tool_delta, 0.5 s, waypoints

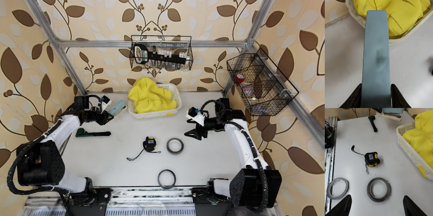R 126 619 382, -79 58 21, 27 2 96, 73. L -310 692 510, 43 71 55, 80 -2 -60, 39. Camera 859, 0 77 63, 100 0 0

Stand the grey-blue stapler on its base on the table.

R511492493502504499501 L531673508432504565461
